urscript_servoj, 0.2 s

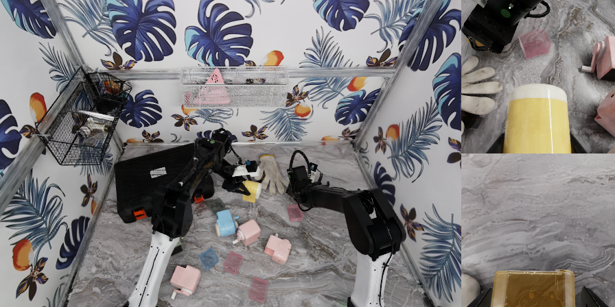R joints 16 115 66 -5 29 35, 469 -257 26, 61 -33 -72, -48 -88 0, 74. L joints -25 147 142 -77 50 80, 421 -20 119, -24 -73 -64, -96 29 2, 46. Camera -96 56 872, 67 -1 -74, -2 -100 0
servoj([0.2804, 2.0111, 1.1512, -0.0939, 0.5058, 0.6180]) # right
rq_move(52) # right
servoj([-0.4280, 2.5649, 2.4770, -1.3482, 0.8787, 1.3908]) # left
rq_move(128) # left

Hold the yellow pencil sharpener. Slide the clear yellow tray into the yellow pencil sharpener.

servoj([0.2793, 2.0238, 1.1421, -0.0964, 0.5326, 0.6200]) # right
rq_move(26) # right
rq_move(255) # left
